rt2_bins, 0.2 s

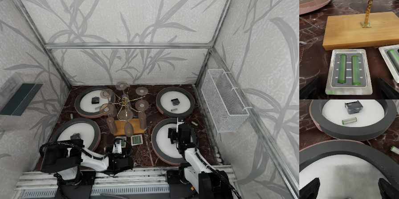R 276 -296 63, 77 -3 -63, -3 -100 1, 95. L 181 85 19, 86 0 -52, -1 -100 -2, 90. Camera -139 -90 904, 63 -2 -78, -1 -100 1

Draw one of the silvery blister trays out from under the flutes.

0 128 128 128 128 128 128 0 128 127 130 127 127 128 15
